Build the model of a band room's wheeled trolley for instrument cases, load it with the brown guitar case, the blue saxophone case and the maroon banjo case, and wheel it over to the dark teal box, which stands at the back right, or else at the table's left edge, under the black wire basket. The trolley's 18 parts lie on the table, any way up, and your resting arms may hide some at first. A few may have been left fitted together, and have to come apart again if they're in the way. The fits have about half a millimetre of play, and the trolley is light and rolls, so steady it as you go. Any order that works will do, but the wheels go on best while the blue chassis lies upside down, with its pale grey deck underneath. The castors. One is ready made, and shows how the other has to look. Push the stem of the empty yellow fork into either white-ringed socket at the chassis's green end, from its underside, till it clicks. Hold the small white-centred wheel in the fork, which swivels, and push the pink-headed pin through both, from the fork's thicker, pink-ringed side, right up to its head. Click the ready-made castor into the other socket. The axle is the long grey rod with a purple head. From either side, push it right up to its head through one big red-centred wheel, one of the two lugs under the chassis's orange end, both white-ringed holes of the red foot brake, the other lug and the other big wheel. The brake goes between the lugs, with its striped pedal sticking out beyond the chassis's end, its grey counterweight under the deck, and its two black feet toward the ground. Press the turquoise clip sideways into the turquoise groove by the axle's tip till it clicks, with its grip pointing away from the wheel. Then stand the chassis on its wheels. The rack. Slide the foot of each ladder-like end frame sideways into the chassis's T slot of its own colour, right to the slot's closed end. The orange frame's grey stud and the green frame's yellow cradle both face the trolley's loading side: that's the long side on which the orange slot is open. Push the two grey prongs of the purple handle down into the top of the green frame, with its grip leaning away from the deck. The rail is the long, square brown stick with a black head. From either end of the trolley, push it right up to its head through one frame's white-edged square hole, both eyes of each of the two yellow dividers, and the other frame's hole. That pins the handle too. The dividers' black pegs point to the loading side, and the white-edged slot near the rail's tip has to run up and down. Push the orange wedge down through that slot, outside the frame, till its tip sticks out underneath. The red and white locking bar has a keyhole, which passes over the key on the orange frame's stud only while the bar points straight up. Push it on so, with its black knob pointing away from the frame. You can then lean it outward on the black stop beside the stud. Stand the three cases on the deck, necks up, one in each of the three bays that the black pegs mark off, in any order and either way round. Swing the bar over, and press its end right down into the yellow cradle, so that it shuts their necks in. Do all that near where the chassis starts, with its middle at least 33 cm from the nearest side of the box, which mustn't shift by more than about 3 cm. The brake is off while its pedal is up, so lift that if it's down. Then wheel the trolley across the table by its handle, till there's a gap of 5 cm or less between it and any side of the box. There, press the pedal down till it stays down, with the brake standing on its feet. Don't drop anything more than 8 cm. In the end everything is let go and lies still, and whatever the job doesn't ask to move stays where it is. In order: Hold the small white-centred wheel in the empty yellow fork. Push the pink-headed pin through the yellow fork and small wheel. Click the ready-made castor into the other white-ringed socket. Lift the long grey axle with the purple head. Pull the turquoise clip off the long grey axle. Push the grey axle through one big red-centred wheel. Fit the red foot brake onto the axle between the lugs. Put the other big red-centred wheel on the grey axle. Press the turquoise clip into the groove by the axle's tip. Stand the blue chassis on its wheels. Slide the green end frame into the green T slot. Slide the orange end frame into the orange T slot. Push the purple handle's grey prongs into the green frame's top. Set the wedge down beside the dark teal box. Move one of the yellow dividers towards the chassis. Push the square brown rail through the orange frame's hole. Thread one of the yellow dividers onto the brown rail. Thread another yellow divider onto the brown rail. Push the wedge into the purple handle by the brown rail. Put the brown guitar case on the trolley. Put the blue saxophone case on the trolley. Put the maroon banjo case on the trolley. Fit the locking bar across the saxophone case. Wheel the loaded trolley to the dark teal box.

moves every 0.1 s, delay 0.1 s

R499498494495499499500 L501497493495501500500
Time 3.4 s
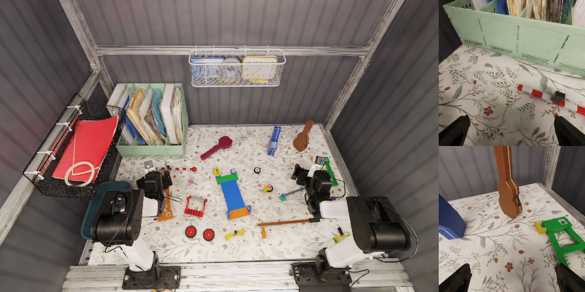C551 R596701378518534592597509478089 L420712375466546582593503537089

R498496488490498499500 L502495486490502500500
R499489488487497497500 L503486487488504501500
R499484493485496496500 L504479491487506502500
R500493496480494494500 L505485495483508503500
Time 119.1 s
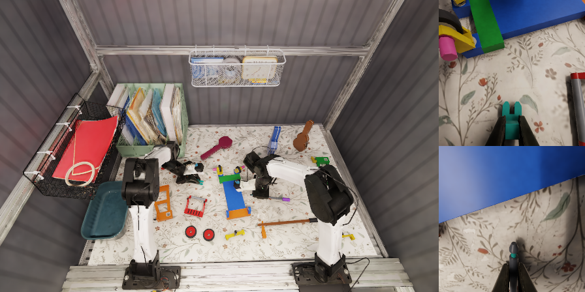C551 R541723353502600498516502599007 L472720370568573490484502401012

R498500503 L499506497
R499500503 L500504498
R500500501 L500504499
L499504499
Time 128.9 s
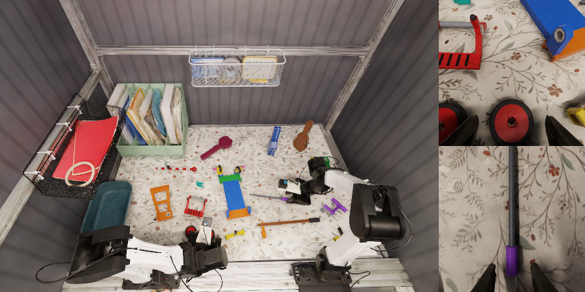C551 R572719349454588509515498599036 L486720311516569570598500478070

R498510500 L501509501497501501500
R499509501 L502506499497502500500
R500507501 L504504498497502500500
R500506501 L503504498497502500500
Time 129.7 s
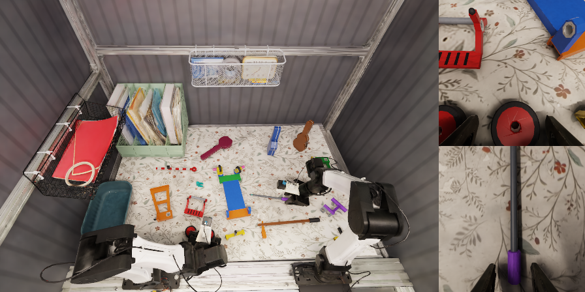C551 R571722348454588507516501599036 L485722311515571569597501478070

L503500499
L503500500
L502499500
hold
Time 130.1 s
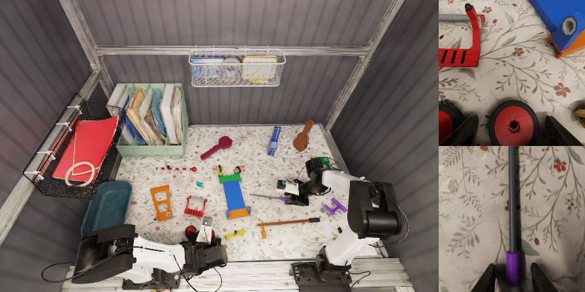C551 R571722349454588507516501599036 L485723311516571568597500478070

hold
hold
hold
hold
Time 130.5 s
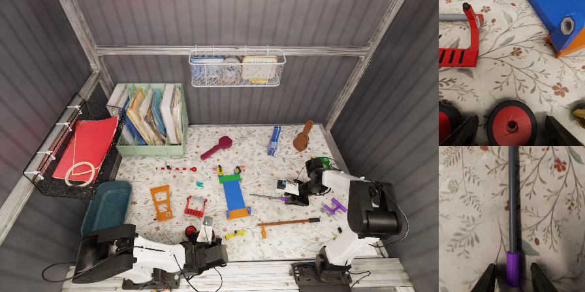C551 R571722349454588507516501599036 L486723311516572568597500477070

hold
hold
R500500500500500501464 L500500500500500500460
R500500500500500501464 L500500500500500499460
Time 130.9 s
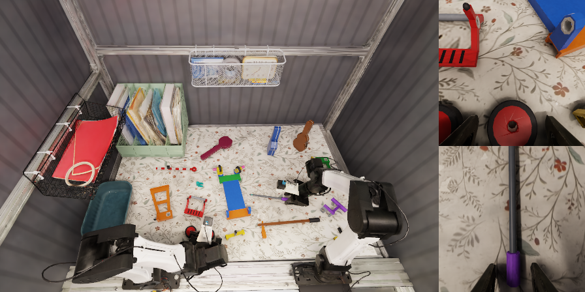C551 R571722349454588507516501599015 L486723311515572568597501477051

R500500500500500500486 L500500500500500499460
R500499500501500500488 L500500500500500499460
R500499500501500500488 L500500500500500499460
R500499500501500500488 L500500500500500500460
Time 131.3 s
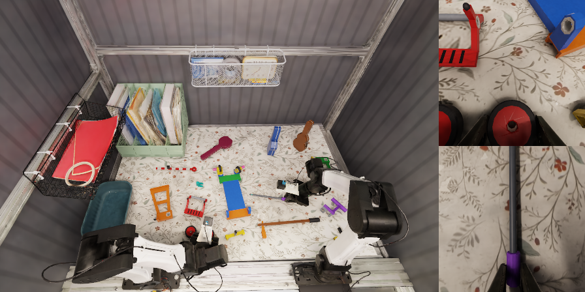C551 R571722349454588507516501599013 L486723311515572568597501477047

hold
hold
hold
hold
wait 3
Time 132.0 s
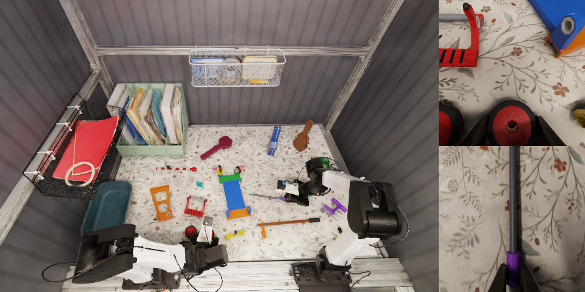C551 R571722348454588508516500599013 L486723311515572568597501477047

hold
R499491493497498501490 L497492500
R499483486495497501490 L495485499499499502490
R500470484495492501490 L502476500499498497490
R500458487497487501490 L510472502499496492490
R501453487499481502490 L517476504498493486490
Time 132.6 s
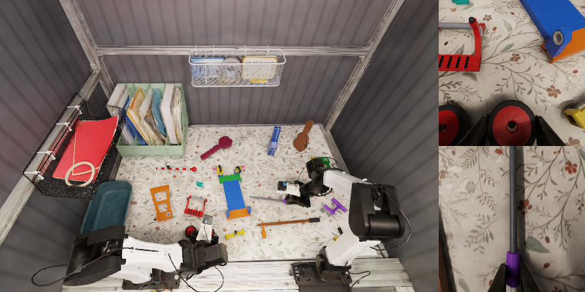C551 R571718345454589503513504599013 L487717311517571568597498477047

R501453480498476503490 L521480505497491483490
R502456480499476503490 L524484506497490480490
R503457485500478504490 L527485507497490478490
R502468489501485503490 L529485508497489476490
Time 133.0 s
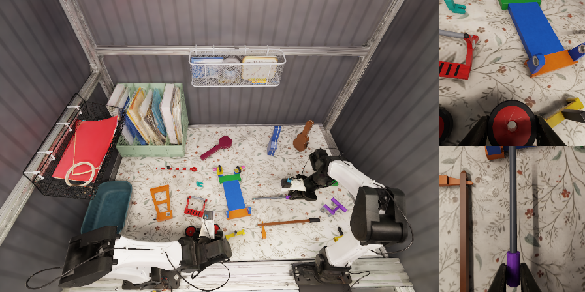C551 R571704344453588495490501600013 L493711313524569569597481485047

R501479490499491503490 L531483510496489474490
R499489490498495502490 L534479511496488472490
R499491493498497502490 L535477512496489471490
R499492497 L534476512497489471490
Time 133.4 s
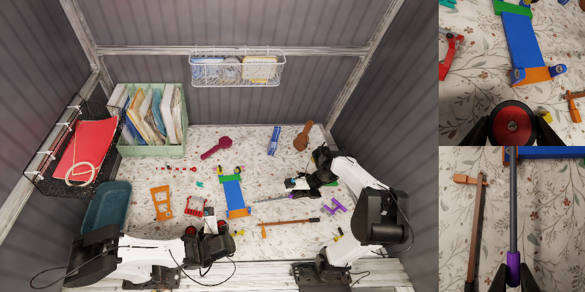C551 R572701342453588492484501599013 L500708316531565569592462495047

R499492498 L532476512497490471490
R499493499 L531475512497490472490
R499495499 L531474513497491472490
R499497499 L531475513497491472490
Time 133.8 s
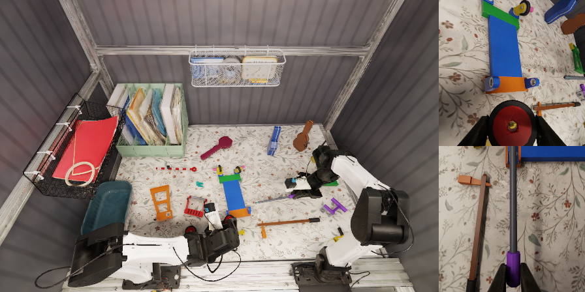C551 R572700342453588490482501598013 L507702319538559571581441505047

R499498500 L530478513497492472490
R499498501 L528482513497493474490
L526484512497494474490
L525483512498494474490
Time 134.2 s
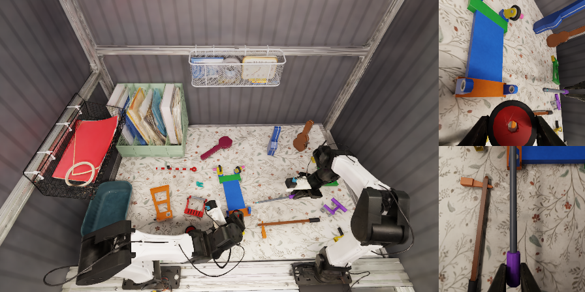C551 R572699341452587490482502598013 L514699323545552573564425513047

L525483512498494474490
L524483512498494474490
L522484512498495474490
L521483512498495474490
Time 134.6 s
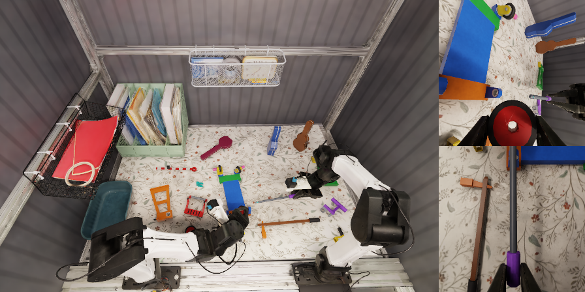C551 R572699341452587490482501598013 L519697326550544575548414519047

L519483512498495475490
L517485511498496476490
L515486510498497478490
L514486509498497479490
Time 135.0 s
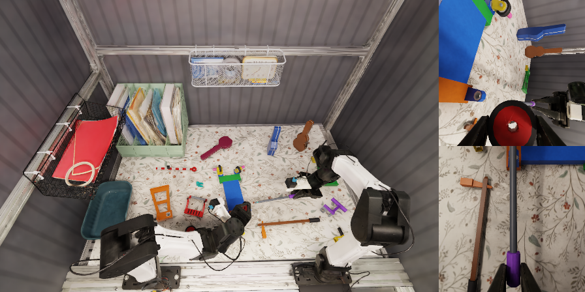C551 R572699341452587490482501598013 L523695329553536577530407522047

L512487508499498481490
L511488507499498482490
L510489507499498483490
L509489506499498483490
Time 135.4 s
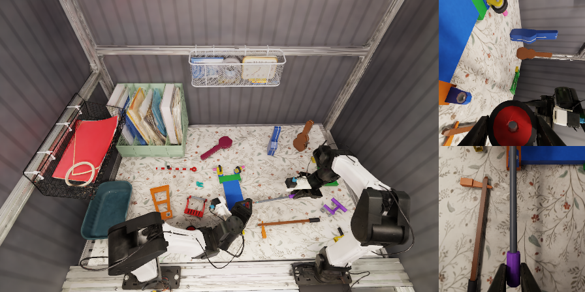C551 R572699341452587490482501598013 L525694331555530578519405524047

L509489506499499484490
L508489506499499484490
L507489506499499484490
L507492505499499486490
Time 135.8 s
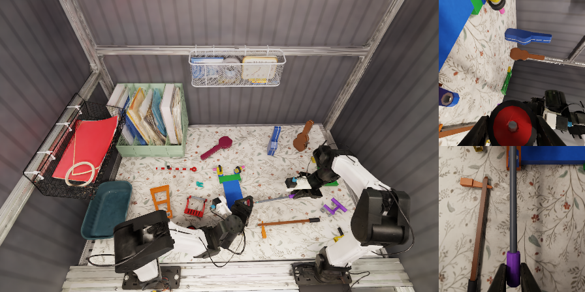C551 R572699341452587490482501598013 L526692334556524579506403525047

L506495505499499487490
L505496503499500490490
L504496502500501492490
L503495501500501494490
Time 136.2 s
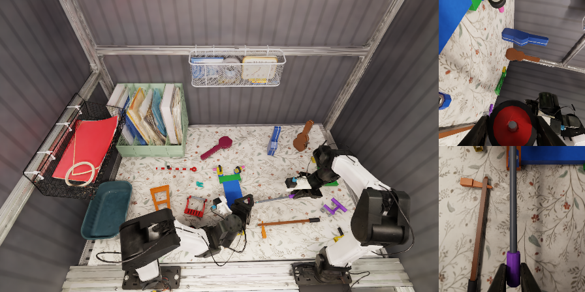C551 R572699341452587490482501598013 L527692335556521580499404526047

L503496500500501495490
L503499500500501496490
L503499499500501497490
L502500499
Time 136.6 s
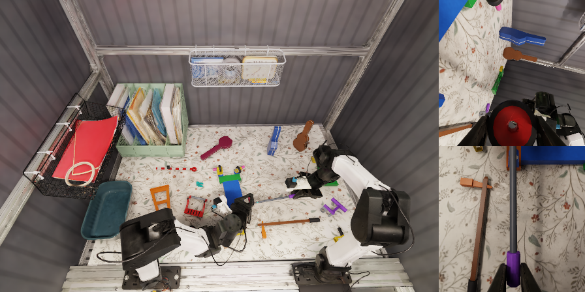C551 R572699341452587490482501598013 L527691335557519580496403526047

hold
hold
hold
hold
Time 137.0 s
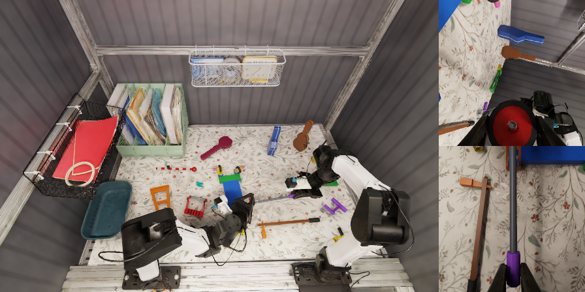C551 R572699342452587490482501598013 L527690335558518580495404526047

L499502500
L500502500500500500490
L500503500
L500506500
L499508500
L500509500
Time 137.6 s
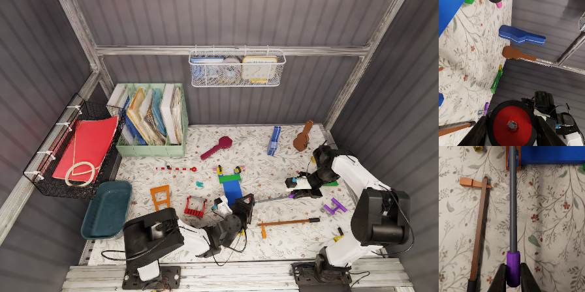C551 R572699342452587490482501598013 L527692335558519580495404526047

L500509500
L500508500
L500508500
L500507500500499499490
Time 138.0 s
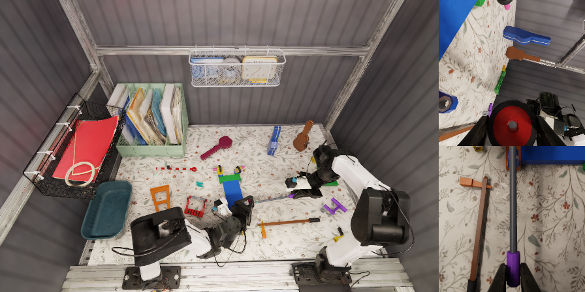C551 R572699342452587490482501598013 L527697335558519579496404526047

L500506500
L500504500
L500504500500499500490
L501506500
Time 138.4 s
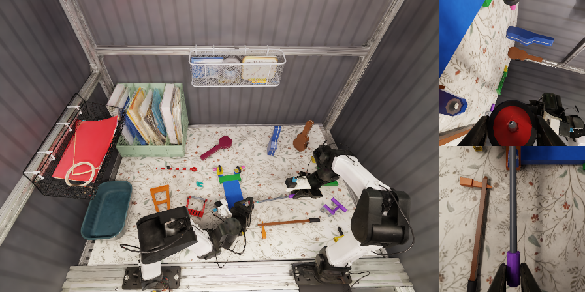C551 R572699342452587490482501598013 L528699335558520579496404527047

L500504500499499501490
L502502500
L504499501
L503499501
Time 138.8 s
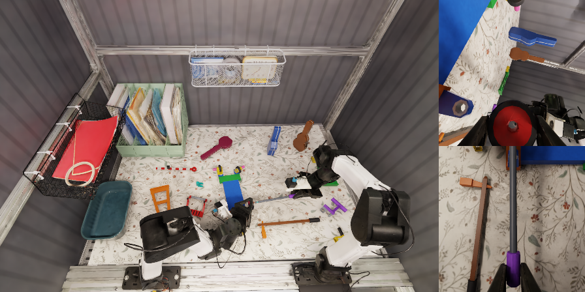C551 R572699342452587490482501598013 L528700335557520579496404528047

L503499501
L503499501
L503499502
L503499502
L503499502
L502499501
hold
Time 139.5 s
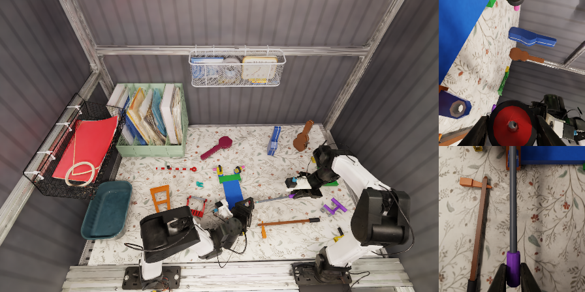C551 R572699342452587490482501598013 L528700335557520580496404528047

hold
hold
hold
hold
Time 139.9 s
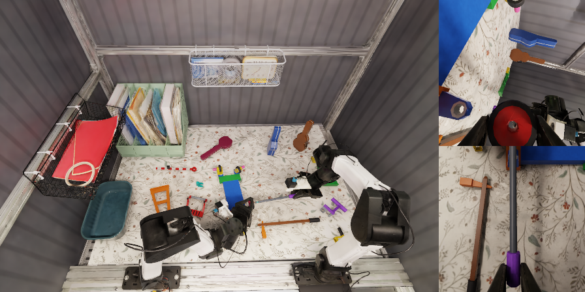C551 R572699342452587490482501598013 L528700335556521580497404528047

hold
L500497499501501498490
L499496498502502497490
L499497498502502498490
L499499498
L500501498
L501502498
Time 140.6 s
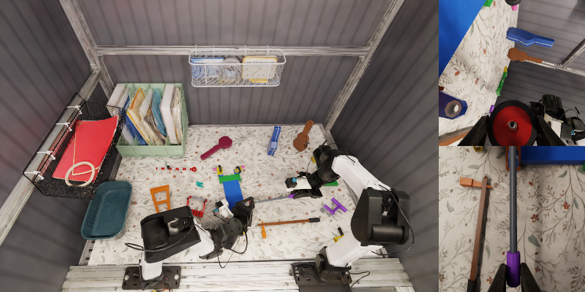C551 R572699342452587490482501598013 L529699335557519580495404527047

L501501498
hold
L501498498
L501498498
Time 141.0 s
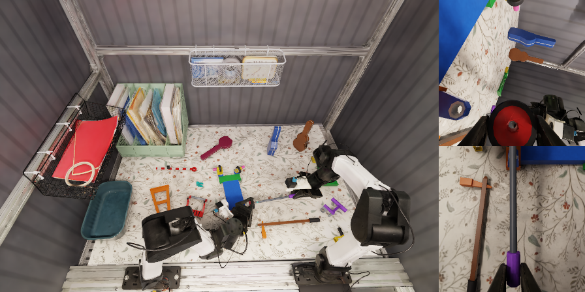C551 R572699342452587490482501598013 L529700335557520580495404527047

L501498498
L501499498
L500500498
hold
L499502499
